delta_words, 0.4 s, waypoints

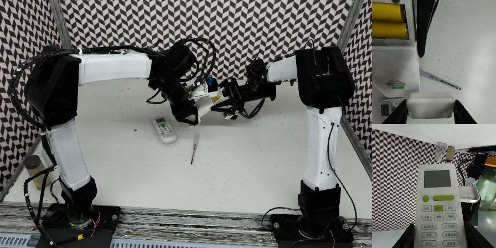R 85 531 722, -98 14 -17, 20 23 -95, 54. L 22 547 670, 45 87 20, 21 12 -97, 53. Camera 707, 0 66 75, 100 0 0

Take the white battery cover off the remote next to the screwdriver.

R left 1 down 14 away 1 tipright 2 close 42 L left 10 down 12 near 24 tipnear 1 cw 1 tipleft 4 close 6
